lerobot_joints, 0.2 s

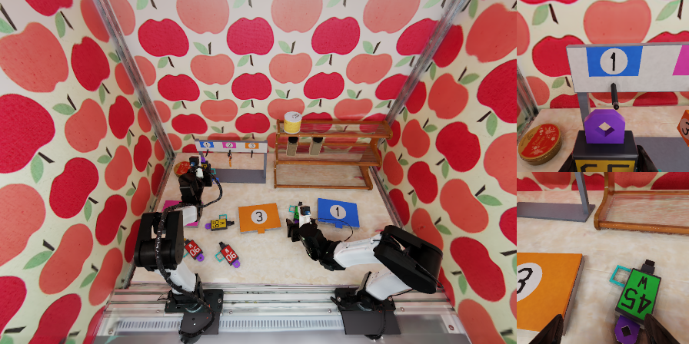R joints 52 89 21 37 33 24, 284 -84 74, 87 25 -42, 23 -97 -9, 69. L joints 3 96 42 48 6 1, 480 313 197, 99 -4 -11, -5 -100 0, 44. Camera -131 77 889, 64 0 -77, -1 -100 0
{"right_j1.pos": 52.2, "right_j2.pos": 88.7, "right_j3.pos": 20.7, "right_j4.pos": 37.3, "right_j5.pos": 32.7, "right_j6.pos": 23.6, "right_grip.pos": 73, "left_j1.pos": 3.4, "left_j2.pos": 96.0, "left_j3.pos": 42.1, "left_j4.pos": 47.6, "left_j5.pos": 5.8, "left_j6.pos": 1.2, "left_grip.pos": 47}

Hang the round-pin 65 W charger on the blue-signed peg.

{"right_j1.pos": 57.1, "right_j2.pos": 94.7, "right_j3.pos": 29.3, "right_j4.pos": 20.1, "right_j5.pos": 48.9, "right_j6.pos": 40.4, "right_grip.pos": 74, "left_j1.pos": 2.3, "left_j2.pos": 98.7, "left_j3.pos": 43.5, "left_j4.pos": 49.1, "left_j5.pos": 4.9, "left_j6.pos": 0.5, "left_grip.pos": 0}
